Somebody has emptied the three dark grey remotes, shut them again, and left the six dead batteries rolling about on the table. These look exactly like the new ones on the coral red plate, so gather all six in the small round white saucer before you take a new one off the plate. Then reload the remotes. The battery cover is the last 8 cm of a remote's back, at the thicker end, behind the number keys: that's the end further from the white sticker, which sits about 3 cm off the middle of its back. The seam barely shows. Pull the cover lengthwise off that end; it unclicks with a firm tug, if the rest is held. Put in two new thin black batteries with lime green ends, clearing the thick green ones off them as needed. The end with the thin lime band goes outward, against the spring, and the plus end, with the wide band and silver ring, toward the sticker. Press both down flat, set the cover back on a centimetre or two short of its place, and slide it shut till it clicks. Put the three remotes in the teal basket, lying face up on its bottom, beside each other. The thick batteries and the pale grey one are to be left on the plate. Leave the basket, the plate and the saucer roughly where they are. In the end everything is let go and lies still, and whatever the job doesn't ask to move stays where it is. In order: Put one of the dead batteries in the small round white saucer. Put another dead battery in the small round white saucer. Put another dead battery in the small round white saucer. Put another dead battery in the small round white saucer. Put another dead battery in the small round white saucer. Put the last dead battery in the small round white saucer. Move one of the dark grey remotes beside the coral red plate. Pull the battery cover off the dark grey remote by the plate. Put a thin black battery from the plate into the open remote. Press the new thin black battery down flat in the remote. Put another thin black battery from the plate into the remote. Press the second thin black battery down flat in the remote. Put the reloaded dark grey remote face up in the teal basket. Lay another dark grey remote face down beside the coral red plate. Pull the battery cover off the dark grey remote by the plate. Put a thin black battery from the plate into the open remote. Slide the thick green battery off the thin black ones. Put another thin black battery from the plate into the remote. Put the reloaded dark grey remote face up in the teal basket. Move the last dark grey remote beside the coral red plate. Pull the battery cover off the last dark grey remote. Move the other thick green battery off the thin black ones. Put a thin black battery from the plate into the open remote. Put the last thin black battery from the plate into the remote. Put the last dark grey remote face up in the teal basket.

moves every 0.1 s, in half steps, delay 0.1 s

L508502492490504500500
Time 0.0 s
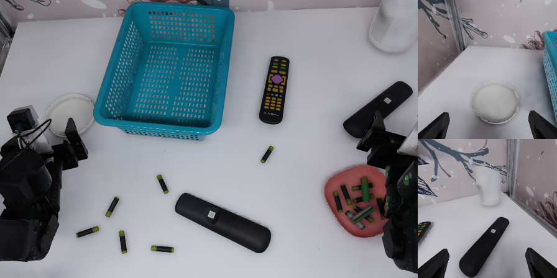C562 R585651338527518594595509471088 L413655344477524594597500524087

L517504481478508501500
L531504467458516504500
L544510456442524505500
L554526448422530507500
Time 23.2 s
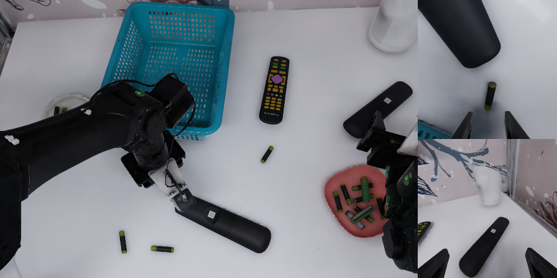C562 R585651338527518594595509471088 L469674320498600499419498441033

L498500496
L498500496
L498500496
L498500496
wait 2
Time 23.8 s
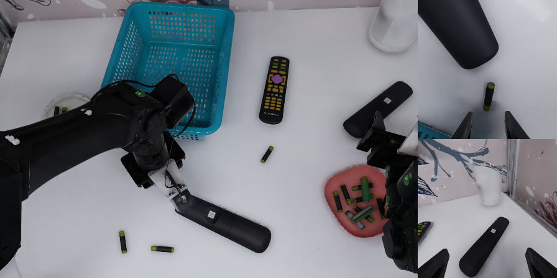C562 R585651338527518594595509471088 L469674320498600499419497441033

hold
hold
L504510498500502498490
L506520494500506498490
L508522496500508498494
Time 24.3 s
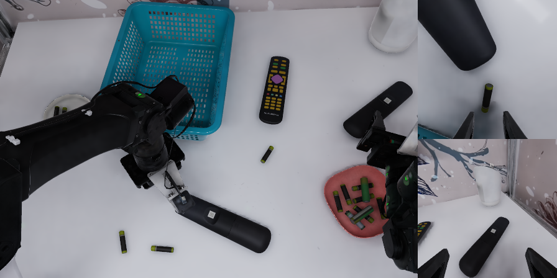C562 R585651338527518594595509471088 L468675319497600498419496442027

L512522501502506498500
L512520509504504496500
L508522508
L506522508
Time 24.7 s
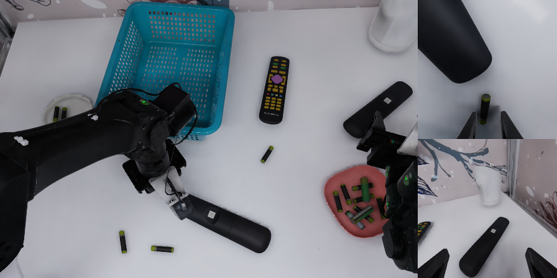C562 R585651338527518594595509471088 L469678318497600497417496444024

L508522510
L509518512
L508514510
L508508510
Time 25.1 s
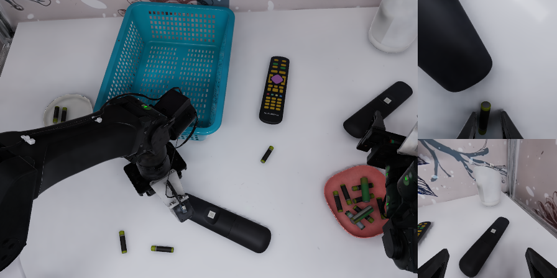C562 R585651338527518594595509471088 L468681318497600497417496444024

L506504508
L506504508
L506504508
L504504506
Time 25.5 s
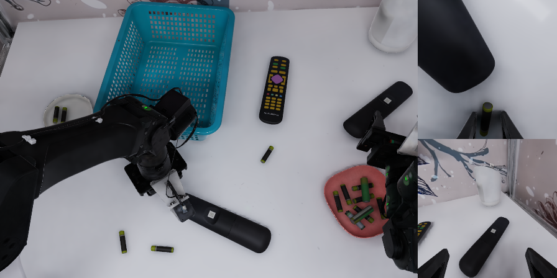C562 R585651338527518594595509471088 L469681318497600498417497444024

L504502504
hold
hold
L500500500500500500476
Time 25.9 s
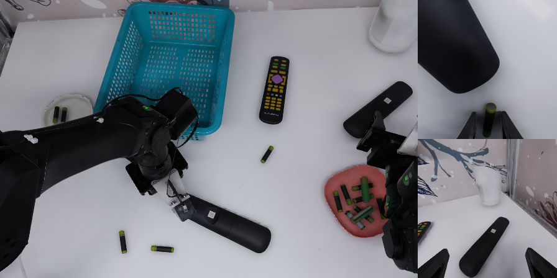C562 R585651338527518594595509471088 L469681319498600499417497444024

L500500500498500500476
L500500500498500500491
L500500500500500500492
L502498500500500500492
